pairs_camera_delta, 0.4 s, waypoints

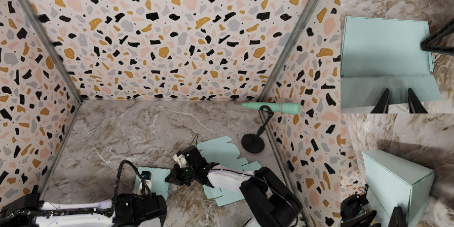R -11 294 808, -77 40 50, 64 53 56, 0. L -79 339 747, 18 9 98, 98 -1 -18, 24. Camera 859, -1 -65 -76

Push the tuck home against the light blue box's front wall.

R: position x=+5 y=+9 z=+4 rotation rx=-1.6 ry=+1.7 rz=-0.8 | L: position x=+4 y=+5 z=-1 rotation rx=+0.0 ry=-0.4 rz=-1.3 grip=-1
